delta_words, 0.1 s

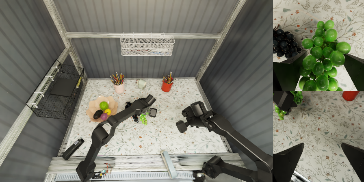R 298 713 333, -28 85 45, 85 0 52, 86. L 55 799 446, 12 90 41, 97 -1 -26, 69. Camera 882, 0 78 63, 100 0 0

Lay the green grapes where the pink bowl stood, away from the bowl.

R right 0 tipaway 0 L right 26 down 32 away 31 ccw 1 close 5
